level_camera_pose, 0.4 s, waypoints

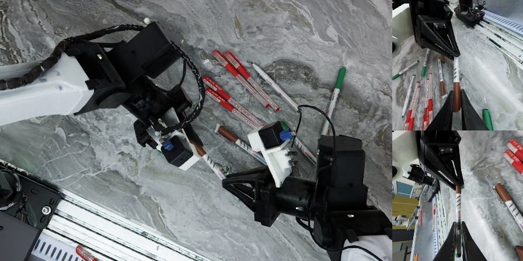R 59 670 10, -84 50 21, 54 71 45, 9. L -5 669 74, 62 61 -50, -75 26 -61, 12. Camera 746, 0 99 14, 100 0 0
R515668252416550521554571545009 L499667269562561450425526439012

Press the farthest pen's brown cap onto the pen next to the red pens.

R515668253416550521553571546000 L499667269561561450425526439030
